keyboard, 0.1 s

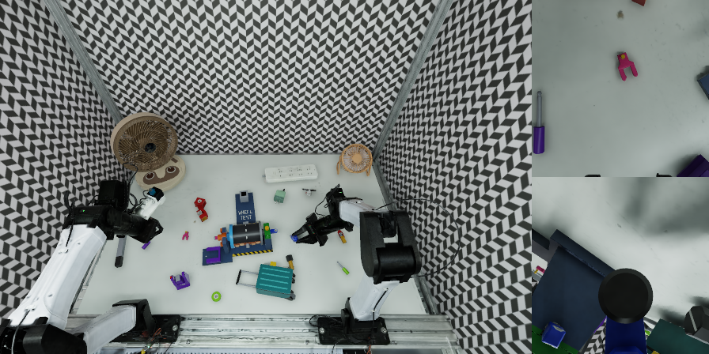R 103 802 388, -77 64 -4, 46 51 -73, 23. L -348 686 362, 17 91 38, 91 1 -42, 26. Camera 871, -1 77 64, 100 1 0

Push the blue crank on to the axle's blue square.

R> a3 r1 w2 k3 e2 x14 L> x1
